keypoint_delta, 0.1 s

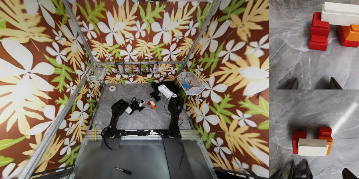R 223 797 490, -4 100 -7, 50 -4 -87, 82. L 99 908 465, 78 46 43, 51 -5 -86, 45. Camera 922, -1 77 64, 100 2 0

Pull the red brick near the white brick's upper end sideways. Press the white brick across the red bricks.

R499496501496497509501502501 L500475501509484501506480510
